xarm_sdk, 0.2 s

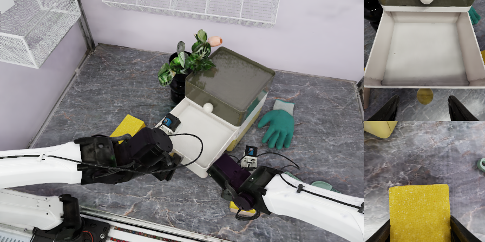R 202 -142 45, 48 -11 -87, -5 -99 11, 65. L 211 77 152, 65 -32 -69, -45 -90 0, 60. Camera -114 -21 765, 57 12 -81, 21 -98 1
right.set_servo_cartesian([201.9, -142.3, 45.0, 173.1, -29.0, 0.6])
right.set_gripper_position(627)
left.set_servo_cartesian([211.0, 77.1, 151.6, 180.0, -46.6, -26.5])
left.set_gripper_position(583)

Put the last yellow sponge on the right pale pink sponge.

right.set_servo_cartesian([200.9, -143.2, 45.0, 173.0, -29.0, 0.7])
right.set_gripper_position(779)
left.set_servo_cartesian([225.5, 62.3, 135.5, 177.9, -50.6, -25.9])
left.set_gripper_position(578)
